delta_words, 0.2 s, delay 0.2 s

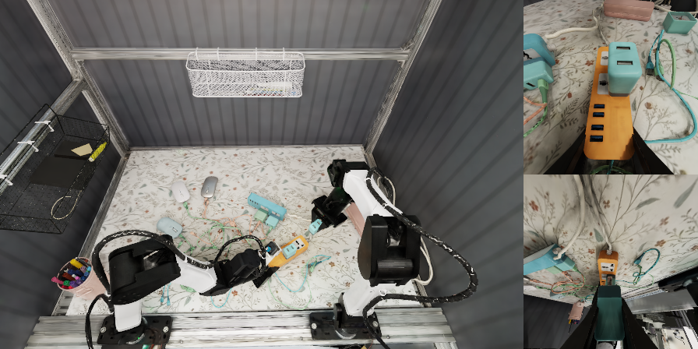R 177 752 393, -34 93 -15, 59 8 -80, 26. L 30 869 314, 67 60 44, 55 0 -84, 48. Camera 885, 0 78 63, 100 0 0

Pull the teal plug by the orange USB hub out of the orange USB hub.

R right 47 down 10 away 35 tipaway 16 ccw 9 tipright 15 close 26 L right 0 close 44
